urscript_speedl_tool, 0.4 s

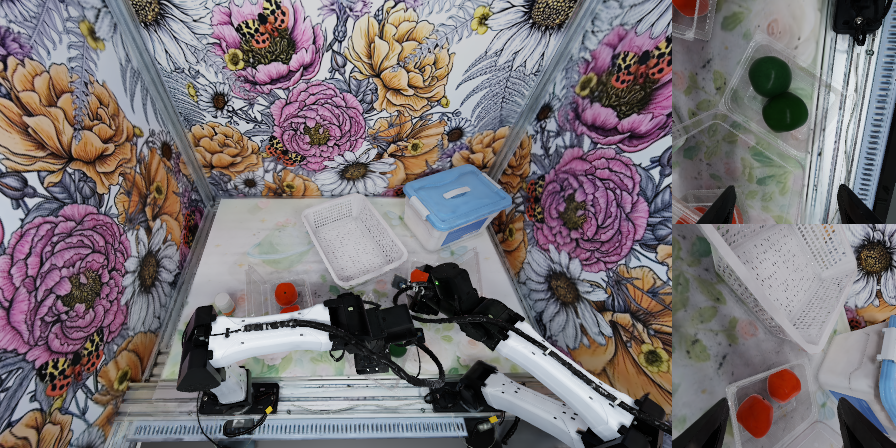R 222 703 380, -28 64 71, 34 -63 70, 77. L 93 699 211, 26 95 16, 7 15 -99, 72. Camera 886, 1 77 64, 100 -1 0

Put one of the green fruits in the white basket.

speedl(in_tool([-0.029, 0.002, 0.009, -0.02, -0.22, 0.37]), a=5) # right
rq_move(47) # right
speedl(in_tool([0.002, 0.019, 0.141, 0.07, -0.18, 0.34]), a=5) # left
rq_move(59) # left
